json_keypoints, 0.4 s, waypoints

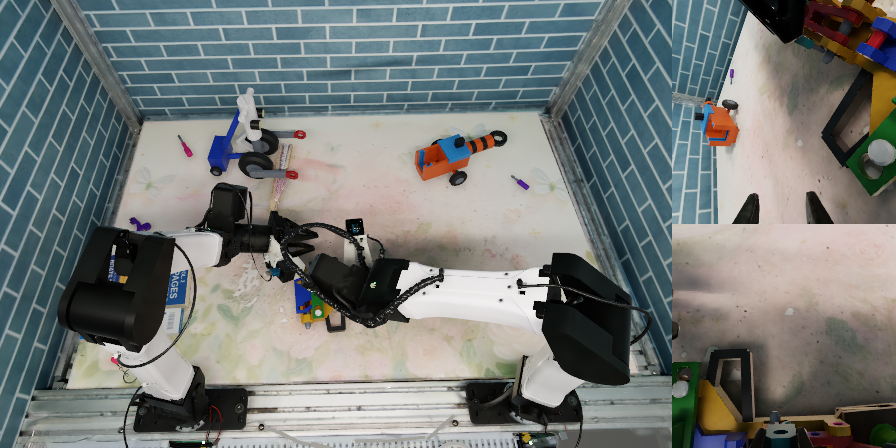R 233 -4 91, 64 4 -77, 8 -100 1, 16. L 308 85 80, 13 -91 -39, -47 29 -84, 28. Camera -100 31 833, 51 0 -86, -2 -100 -1
{"right": {"points": [157.0, -8.9, 183.7, 232.0, 14.2, 91.2, 234.9, -21.9, 91.6]}, "left": {"points": [292.5, 194.3, 126.7, 296.7, 91.8, 59.8, 319.2, 77.8, 100.2]}}

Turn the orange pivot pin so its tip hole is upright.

{"right": {"points": [158.4, -8.0, 184.6, 234.1, 8.3, 92.4, 235.7, -11.7, 92.4]}, "left": {"points": [292.6, 194.3, 126.6, 296.5, 91.9, 59.6, 319.4, 77.6, 100.7]}}
